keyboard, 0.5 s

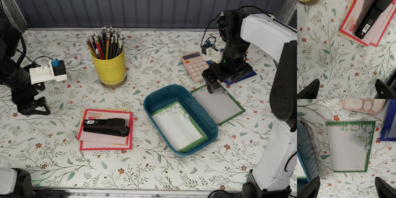R 229 596 475, 1 100 2, 87 -2 49, 88. L -311 545 386, 23 97 10, 40 0 -92, 88. Camera 704, -1 82 58, 100 2 0

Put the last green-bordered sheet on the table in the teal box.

R> d7 w5
